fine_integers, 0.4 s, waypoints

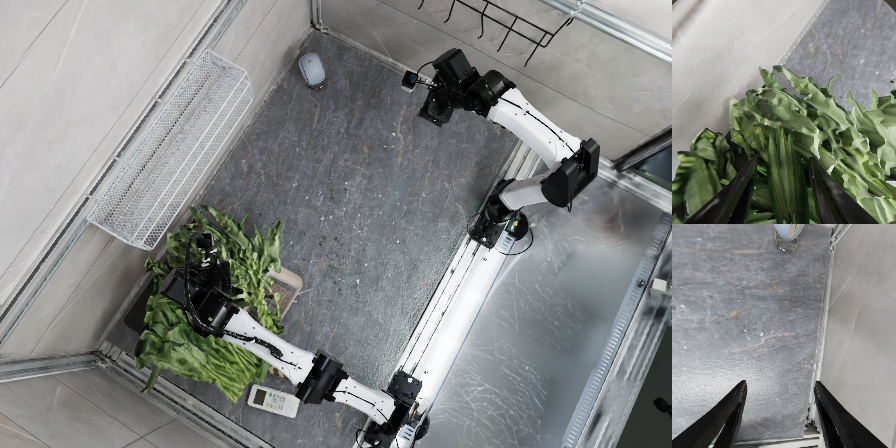R 318 -406 210, 46 -12 -88, 12 -97 20, 70. L 571 225 198, 47 -39 -79, -80 -57 -19, 55. Camera 235 199 1312, 11 -19 -98, -86 -50 0
31826,-40562,20969,28798,2512,6899,7026,57128,22536,19828,25085,-13848,9549,5507

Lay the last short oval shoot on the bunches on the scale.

31825,-40558,20954,28813,2515,6881,7020,56946,22874,21788,25133,-13871,10293,5560
